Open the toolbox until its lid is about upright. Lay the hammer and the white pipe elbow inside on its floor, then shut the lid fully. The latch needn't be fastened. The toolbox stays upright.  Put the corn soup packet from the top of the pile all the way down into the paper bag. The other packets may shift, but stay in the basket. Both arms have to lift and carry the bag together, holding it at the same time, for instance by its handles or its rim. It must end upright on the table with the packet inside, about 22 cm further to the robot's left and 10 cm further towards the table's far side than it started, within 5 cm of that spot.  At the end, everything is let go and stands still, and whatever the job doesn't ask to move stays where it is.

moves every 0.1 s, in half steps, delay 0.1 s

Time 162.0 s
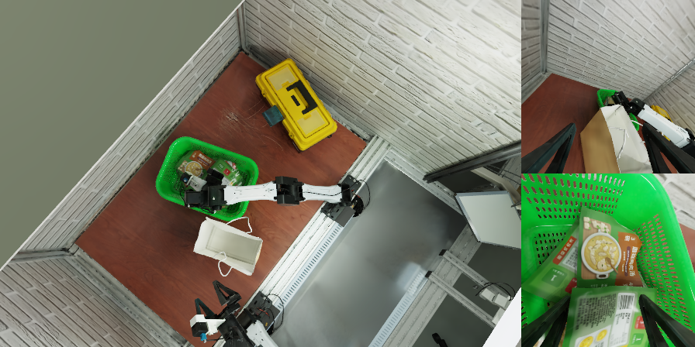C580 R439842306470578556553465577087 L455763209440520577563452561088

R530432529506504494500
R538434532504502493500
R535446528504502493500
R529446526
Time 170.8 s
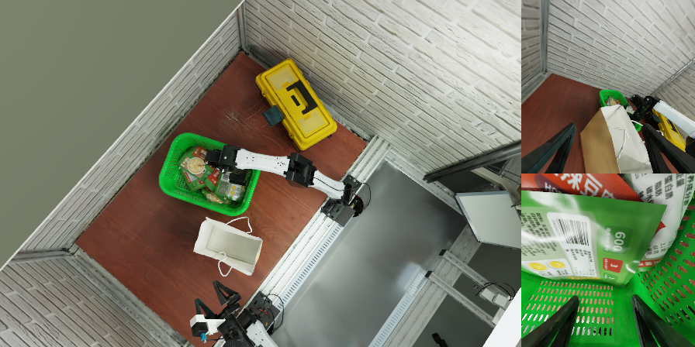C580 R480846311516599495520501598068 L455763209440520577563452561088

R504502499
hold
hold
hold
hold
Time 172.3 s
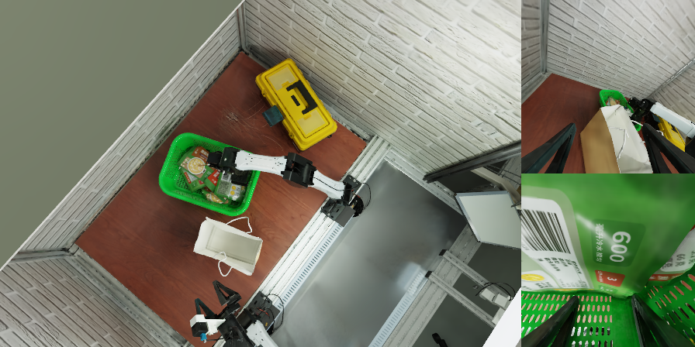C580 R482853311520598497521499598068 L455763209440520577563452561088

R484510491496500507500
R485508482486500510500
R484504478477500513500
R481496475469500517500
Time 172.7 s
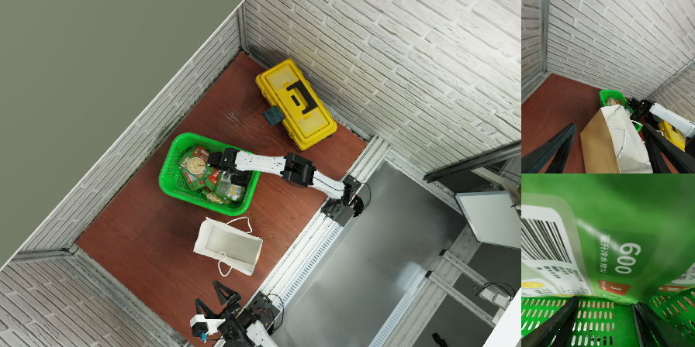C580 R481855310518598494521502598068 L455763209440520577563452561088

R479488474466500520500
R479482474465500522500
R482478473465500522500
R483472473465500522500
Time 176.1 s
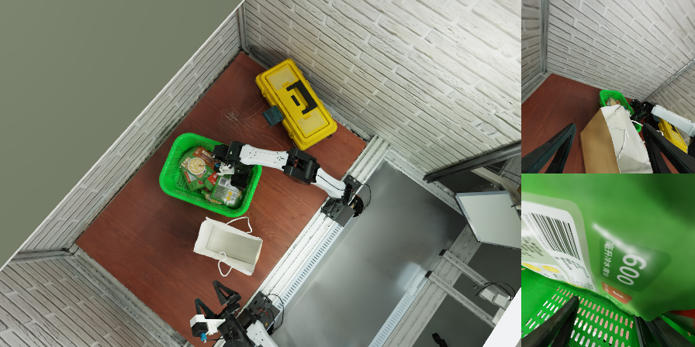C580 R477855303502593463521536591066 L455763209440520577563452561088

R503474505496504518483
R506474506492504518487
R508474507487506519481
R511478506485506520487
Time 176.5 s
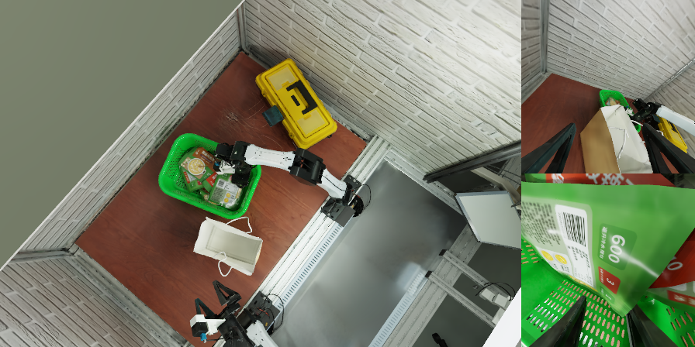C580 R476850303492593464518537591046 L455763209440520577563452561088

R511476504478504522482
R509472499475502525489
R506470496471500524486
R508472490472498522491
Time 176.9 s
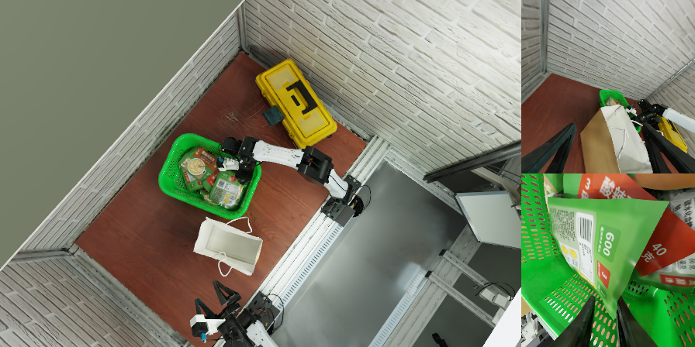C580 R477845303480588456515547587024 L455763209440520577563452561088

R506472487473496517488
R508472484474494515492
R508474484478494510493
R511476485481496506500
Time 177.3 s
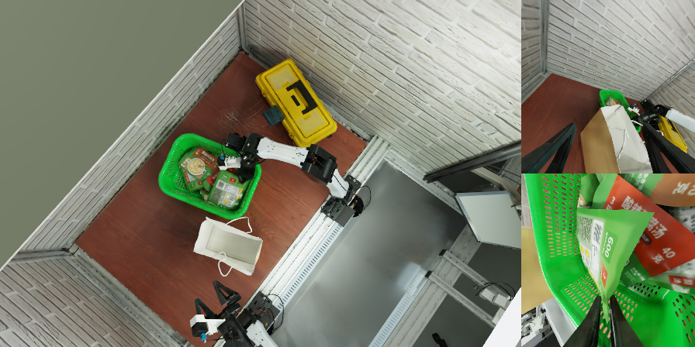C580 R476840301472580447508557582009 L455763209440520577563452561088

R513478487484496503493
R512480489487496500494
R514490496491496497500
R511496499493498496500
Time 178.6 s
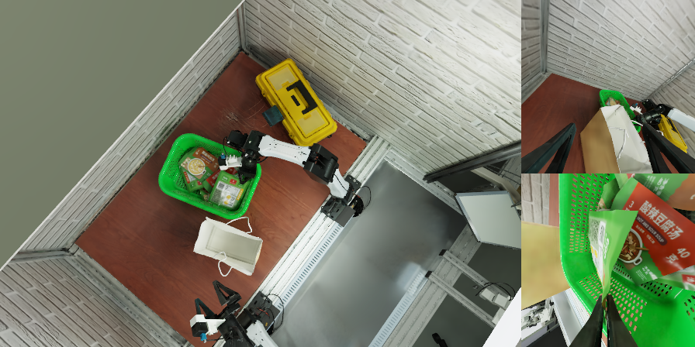C580 R477835300470574440503564577003 L455763209440520577563452561088

R501508498
R501508498
R500508500
R500506500
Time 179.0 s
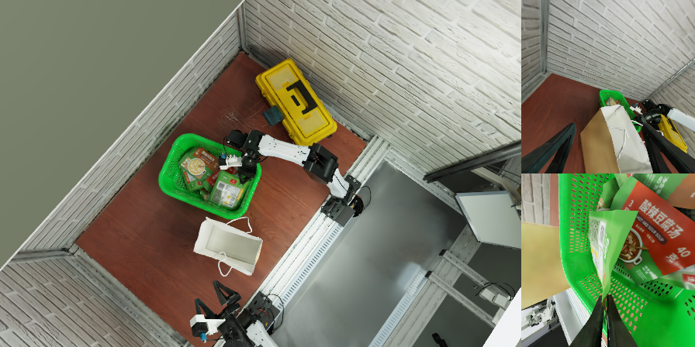C580 R477835300471574439504565576003 L455763209440520577563452561088

R502504501
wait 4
R502490501
R503478503
R503466505
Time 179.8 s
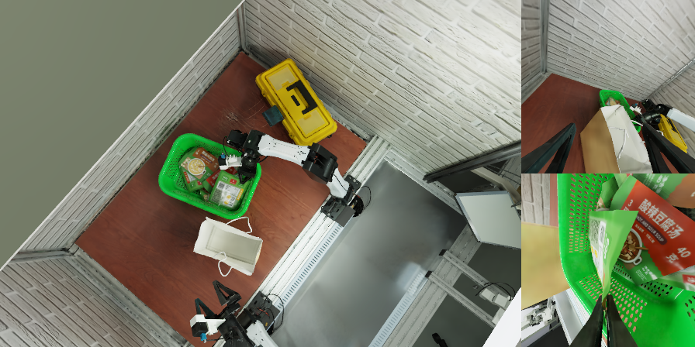C580 R477835300471574439504565576003 L455763209440520577563452561088

R504460508
R503454511511506504498
R500448513522510509498
R499438516531516514498
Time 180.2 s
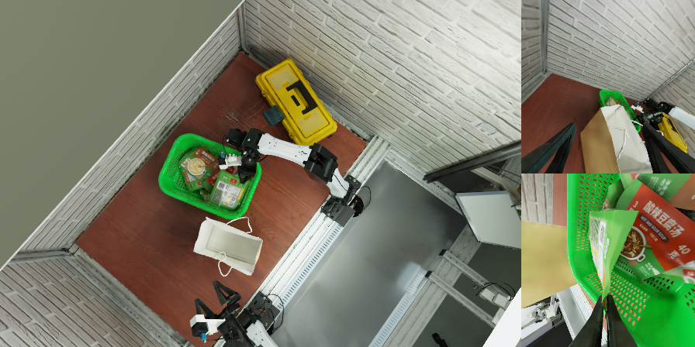C580 R478831300473574439505565576003 L455763209440520577563452561088

R499422523540520519498
R495418522543522523498
R492424525545524523498
R491430528546526521498
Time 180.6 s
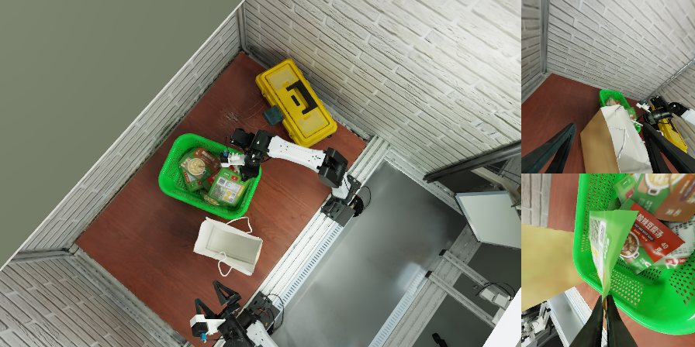C580 R479822301465580451507554584003 L455763209440520577563452561088

R489432532546528521498
R488426536547528522498
R487422538549530525498
R489418539550530527498
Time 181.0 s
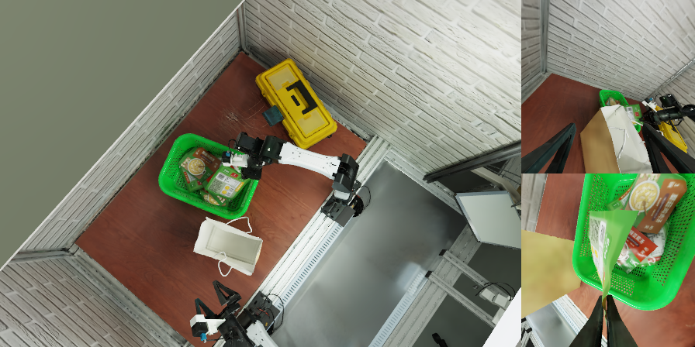C580 R480814302457585469511538592003 L455763209440520577563452561088

R487412540551532530498
R487428538540526526498
R486448535527522521498
R485464533518518516498
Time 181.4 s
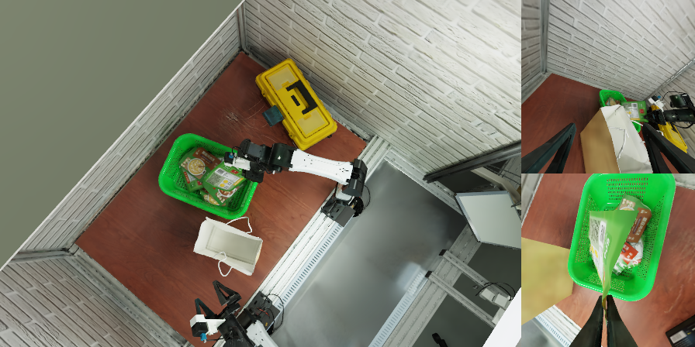C580 R480806303450586488516522596003 L455763209440520577563452561088

R482468528513514517498
R482468523511512516498
R482468522511510518498
R484468518509508518498
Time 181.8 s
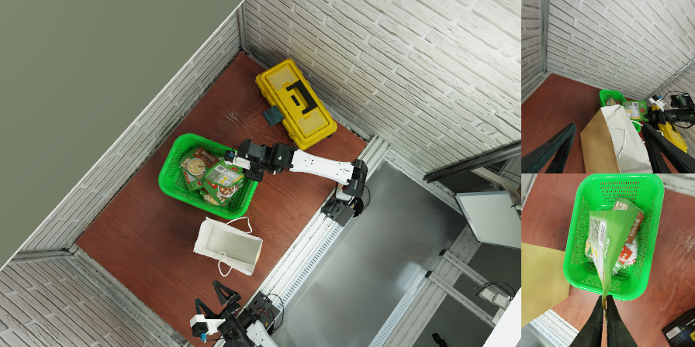C580 R480805306449586494519519596003 L455763209440520577563452561088

R488472511508506515498
R492480506505504510498
R495494503
R496504499
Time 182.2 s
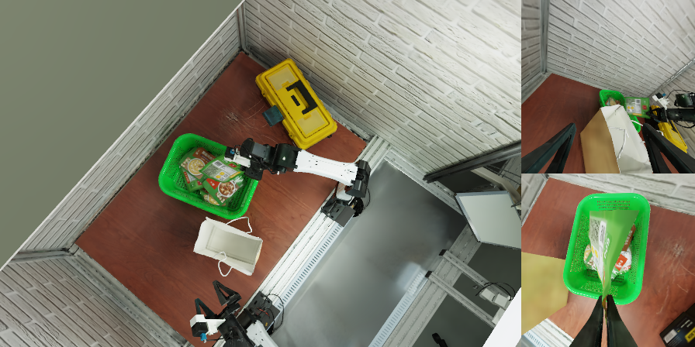C580 R478801307443582498521516596003 L455763209440520577563452561088

R499508496
R499506496
R499506496
hold
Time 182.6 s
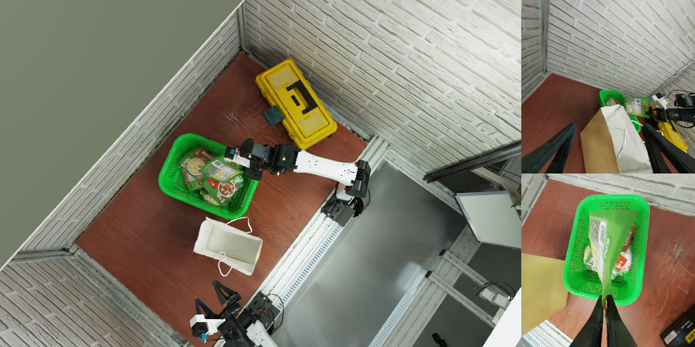C580 R478801307443582499521516596003 L455763209440520577563452561088

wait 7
R507478485494496504498 L512496508504510499500
R513452468491492510498 L525494519508520496500
R519428454485488514498 L537490527510528495500
R518424458489490515498 L535490526509526497500
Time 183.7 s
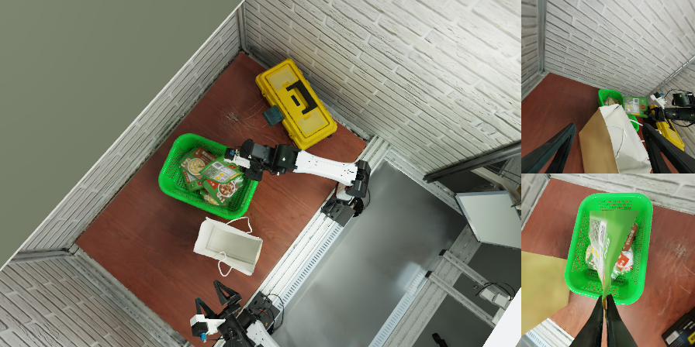C580 R479801305443582495519519596003 L456763210444520580565450558088

R520404458487490521498 L537488527511528497494
R521398454486490523498 L538488525514530496494
R521394448484488524498 L543488529515534494500
R521412456487490521498 L537490523512528496500
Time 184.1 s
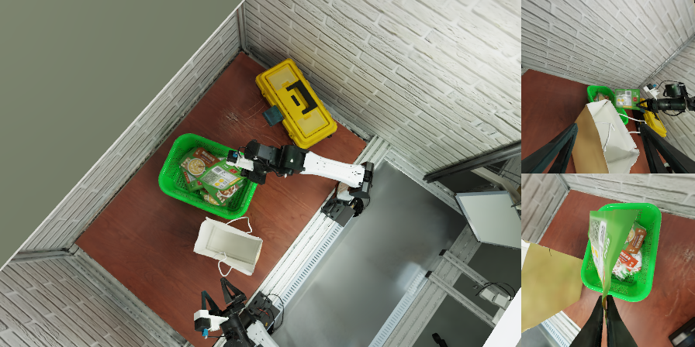C580 R480789299437576488513526596003 L460762213454517587570446547083

R523412455485488520498 L542488525512532496493
R526410454485488520498 L542486525512532496493
R528400448482486523498 L546486528515536494500
R525412456485488520498 L535488522512528496500
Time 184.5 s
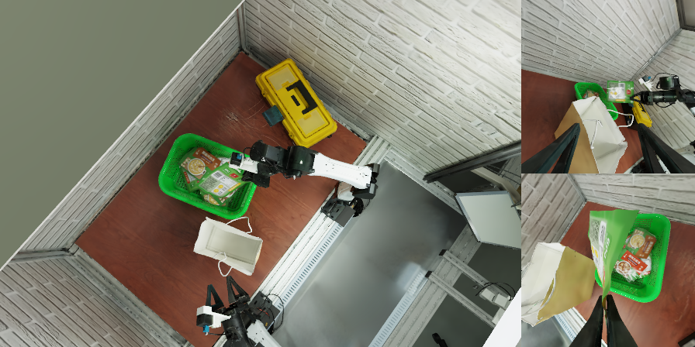C580 R481779293431570480506533594003 L466760217468513594575442534077

R535412452485486520498 L535490522512530496494
R540414448485484520498 L537486521512532496494
R547410440482480522498 L541486524513534494500
R542422451485484520498 L532488519510528495500
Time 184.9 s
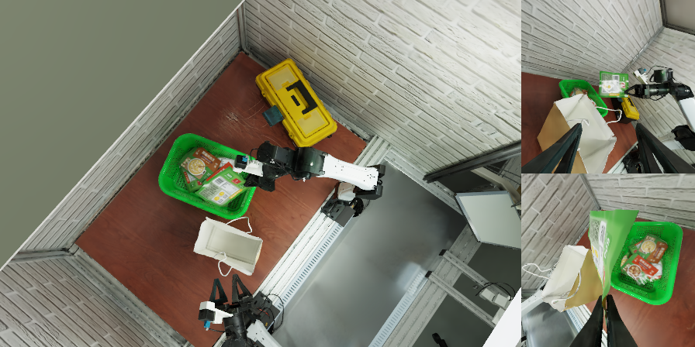C580 R484771288428564472498538592003 L470759219479510597577440522071

R552426450485480520498 L530490518510528495494
R562434447484476518498 L532490519510532495494
R571434437482472517498 L535490522511536493500
R559446448485476514498 L526492517508528494500
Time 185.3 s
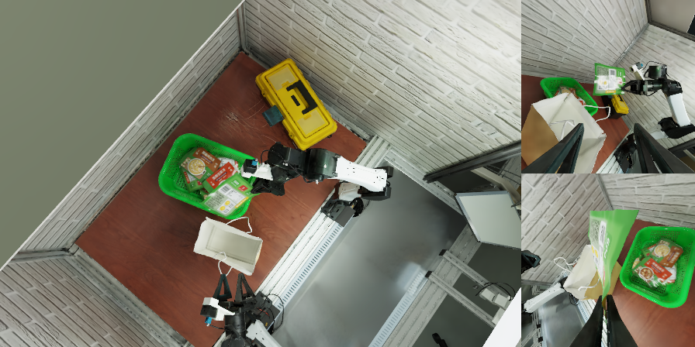C580 R492761280426555461486545588003 L476757222495504600578437506066

R566458446485474514498 L527492515506530494494
R573470444485472512498 L531492514506532494494
R585476440485468512498 L535494514506536494500
R567474450490472511498 L527498513504528493500
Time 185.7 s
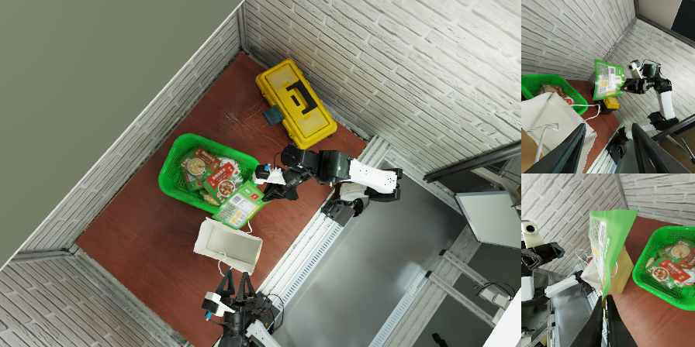C580 R499757274428549451476549584003 L479756223507501600577436496060

R559482448490472511498 L528498509504530495492
R550494449491474510498 L531498508504530495492
R547502448491474508498 L530500506504530495500
R542492457492478512498 L528502505504528495500
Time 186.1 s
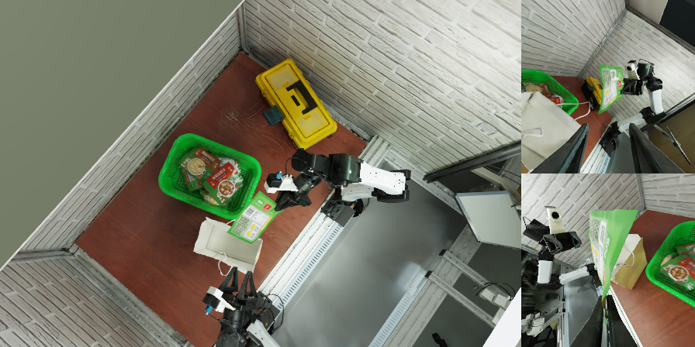C580 R508757267434545440466553578003 L482756225520499598574435484053

R530482468493482515498 L522502505501522496500
R520482479494488513498 L523502508501522496500
R511482487497492509498 L524504510501520496500
R507484492497494508498 L522506511499520496500
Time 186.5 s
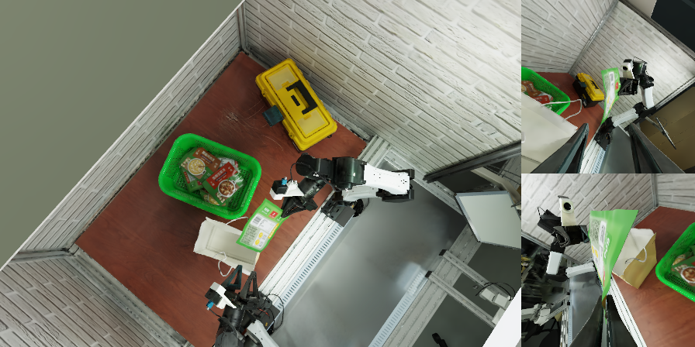C580 R512758263437542435460554574003 L486755225530497595571434475053

R506484494497496508498 L519506513499518496500
R506484494497496508498 L515504513499514497500
R506484496497496508498 L515506511499514497500
R506486496498496506498 L513506511499512497500
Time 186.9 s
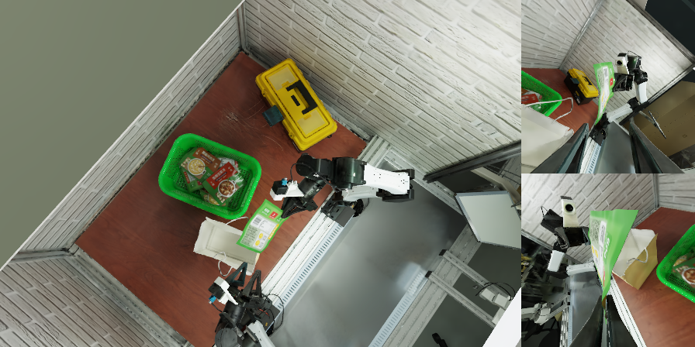C580 R512757262437541434458554573003 L490755227540496592567434468053

R506490496 L508506509499508497500
R503494499 L504508508499506497500
R502494501 L500508506
R502496501 L499508504
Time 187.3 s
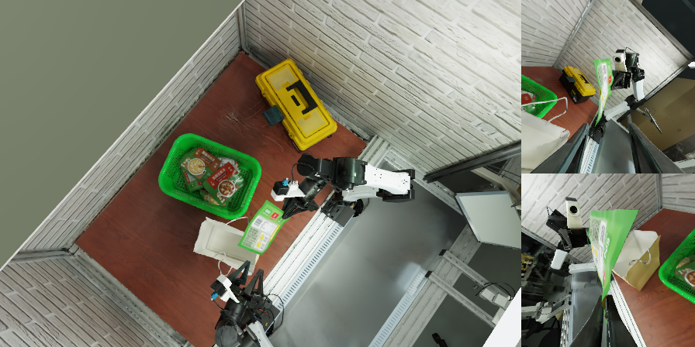C580 R513756262437539433456554572003 L491755227543496590567434465053

L499508504
L499508504
L499506504
L499504502
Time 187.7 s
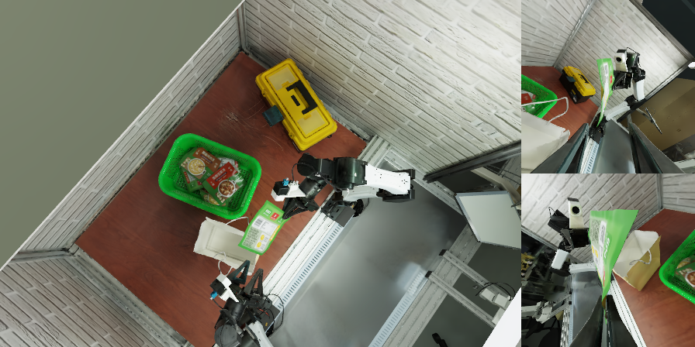C580 R513756262437539433456554572003 L491756228543496590566433466053

hold
hold
hold
hold
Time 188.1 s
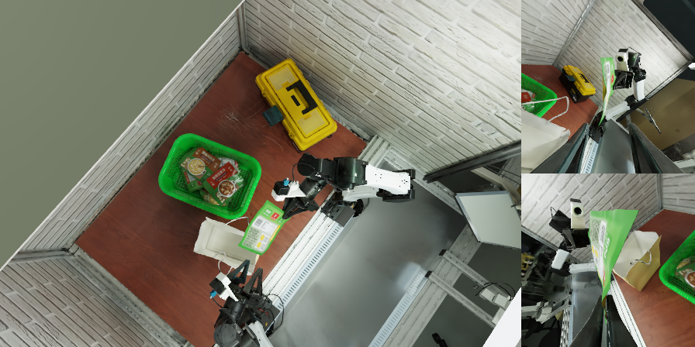C580 R513756262437539433456554572003 L491756228543496590565433466053

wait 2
L501500517496502499500
L499498534492504499500
L498498533494502500500
L493494534496496501500
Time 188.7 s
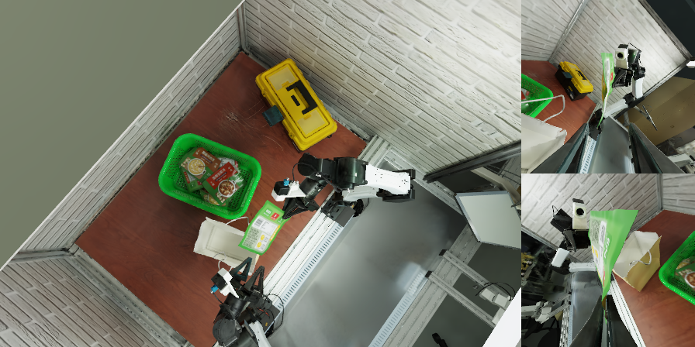C580 R513755262437539433456553572003 L492757231548498588563431464053

L500492525499494504500
L506486525503494505500
L501484523503494505500
L494486517503492505500
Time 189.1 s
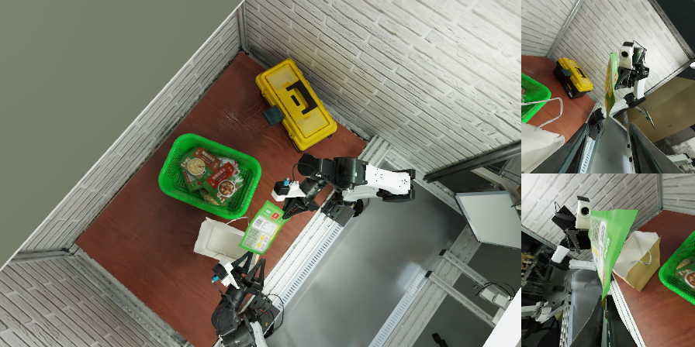C580 R513755262437539433456553572003 L493758235549500587561429465053

L493482515504492506500
L501480511506492506500
L504480512506494506500
L502480513507494504500
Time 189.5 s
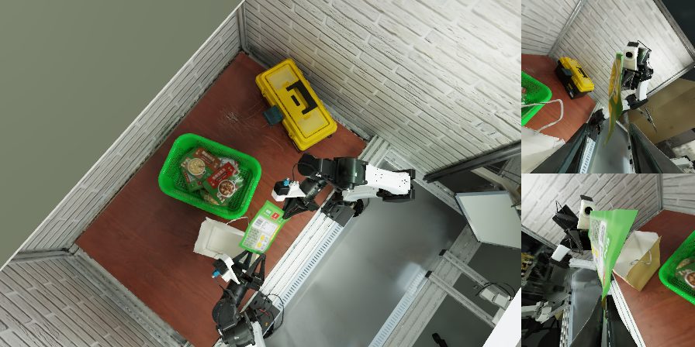C580 R513755262437539433456554572003 L494759238549501587561428467053

L498478514507494504500
L495478509507494504500
L495476503507494504500
L496474499509494505460
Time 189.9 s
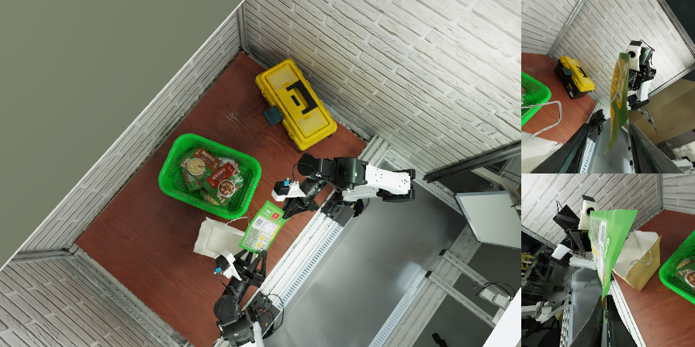C580 R513756262437539433456554572003 L494760240548502588561428468053

L497474497509496505460
L499474497509496505465
L496482501505496504486
L494490500502496501492
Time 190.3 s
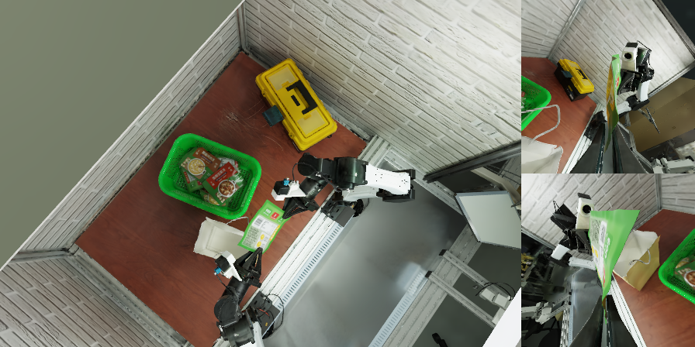C580 R513755262437539433457554572003 L495757240549500587563431465007

R495504503 L491496503497492495494
R494508504 L490502505496492494500
R494508504 L490502505496492494500
R495508503 L490502505496492494500
R495508503 L490502505496492494496
R495508503 L490502505496494494496
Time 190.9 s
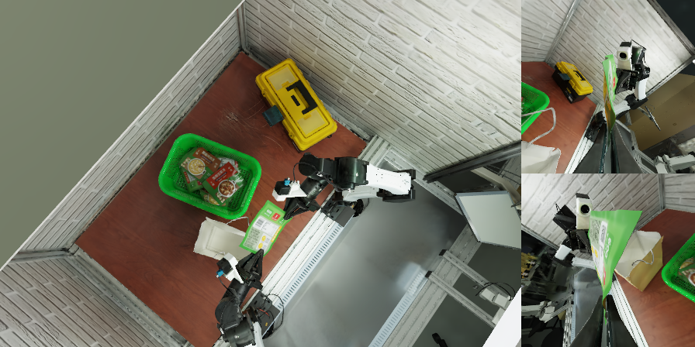C580 R514754261438538431456555571003 L496756239550499587564433463005

R495506503 L490502505496494494496
R495506503 L490502505497494497496
R495506503 L490502505497494497496
R495506503 L490502505497494497496
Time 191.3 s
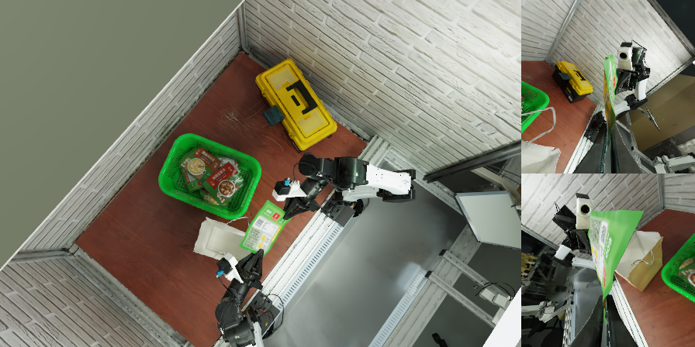C580 R514755261438538432456555571003 L496756239549499587564433463005

R497506503 L492502504497494497496
R497506501 L492502504
R497504501 L492502504
L494500504
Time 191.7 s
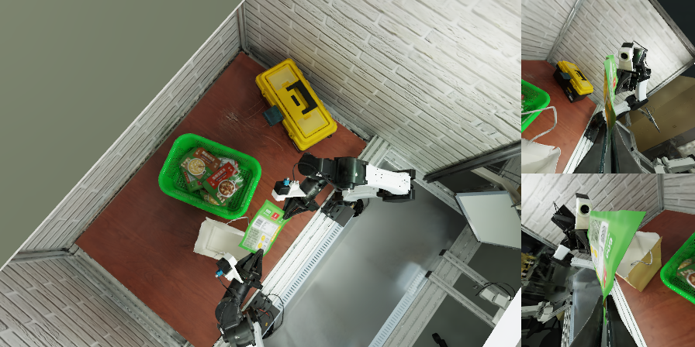C580 R513755262437538432456554571003 L495756239548500588564432465005

L495500503
L495500503
L495500503
L497500503
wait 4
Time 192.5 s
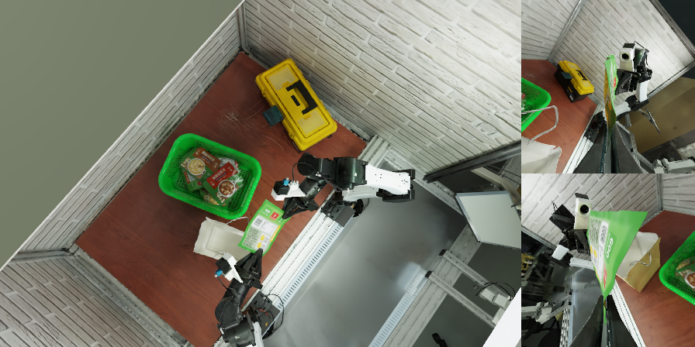C580 R513755262437538432456554572003 L495756239548500588564431466005

R503500499500500500528
R503500499500500500528
R509498492493498496519 L505498497504504506496
R513492485485496493500 L523496487508516513496
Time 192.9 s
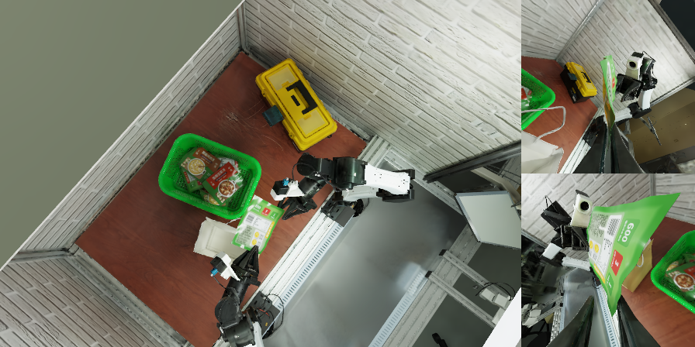C580 R511757264434541437456547577029 L491757241540501592561425474004

R514490484485494493500 L526496485510518516496
R514490484485494493500 L526496485510518516496
R529480501487494496507 L524496485510518516496
R542472520488496498507 L523496487508516513496
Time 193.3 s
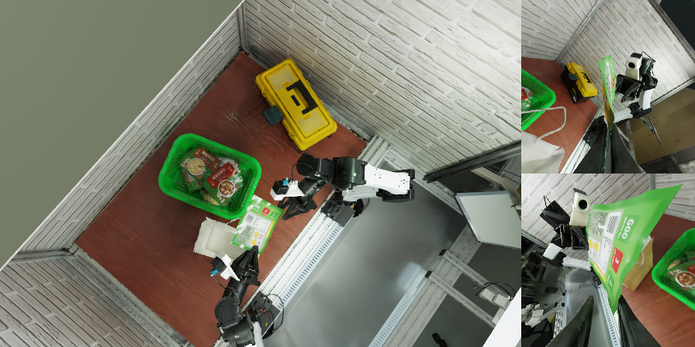C580 R512757263436541435457550575031 L492757241541501591562427473004

R545468549496500501507 L520498490506514508496
R541472566502504501500 L520500490503514505497
R510506566508506494500 L517500493501512503497
R482542561509508486500 L515500494500510500497
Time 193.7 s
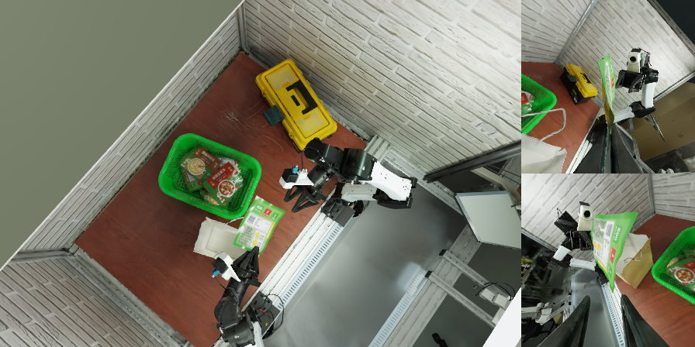C580 R518751273433538436460553575039 L493756240543500590565431469004

R464562558512512483500 L510500495501506498497
R470548547510512489500 L507500498
R463548555514516490500
R453554565516520489500 L499504502
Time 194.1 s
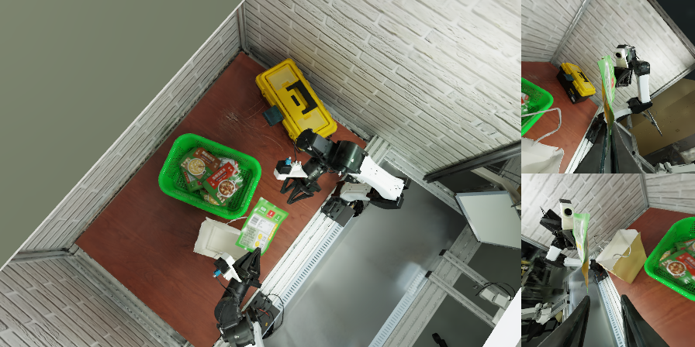C580 R515757277435543437464556575039 L494756240546500589565432467004

R438564579519522487500 L499506502
R445558572518522489500 L499506502
R442556574520522490500 L494496498492494497497
R441556575522522490500 L492486493486490498497
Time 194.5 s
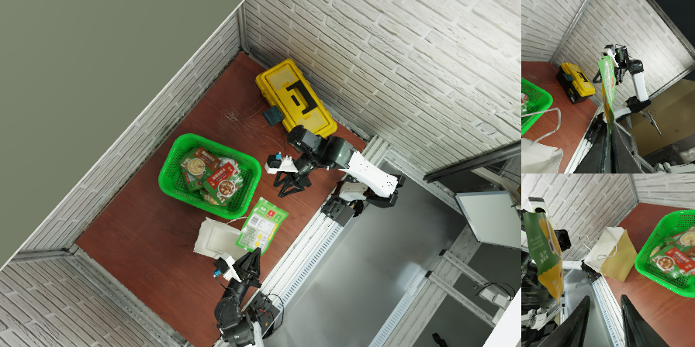C580 R508765283435549443472555579039 L494756240546500589564431467004

R434562584523524489500 L489474488482484498497
R443556576518522489500 L492472487485486499497
R443558578519524487505 L489494484481482500497
R443558578518524489505 L485518482475480500497
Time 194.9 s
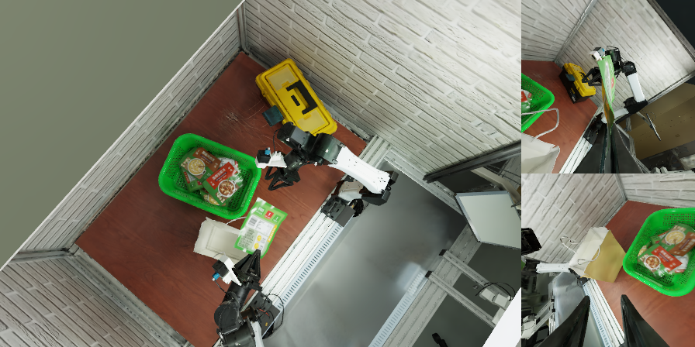C580 R501771289434555448478552583040 L493751238542503591564429473004

R436564584519526487500 L484522478473476499497
R446558575516524489500 L486516479477480501497
R445558577518524489500 L484516478476480503497
R445558579520526490500 L481516475476478503497
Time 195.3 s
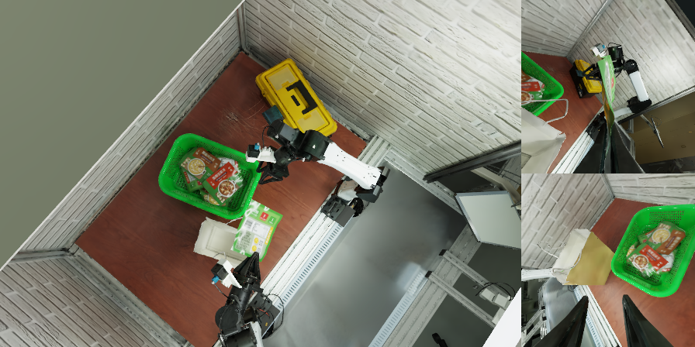C580 R494780297434561456487549586043 L491753236533514593565425488004

R438566585521526488500 L483514469473478504497
R448560575516524489500 L486514472478482503497
R449562578516524489500 L483518473476480503497
R449562578518526489500 L482524473472478503497
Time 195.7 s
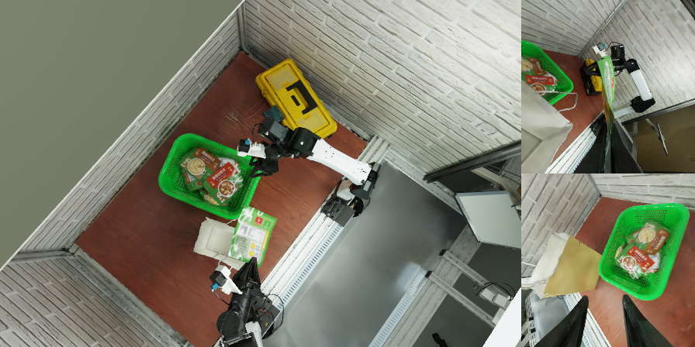C580 R487787303435566463495546589043 L490752233526521594566425499004

R443568584520528490500 L478522470470478503497
R452562577518524489500 L479518474476480503497
R452564577518524489500 L478524472474480502497
R450564576518524489500 L479526468472480503497
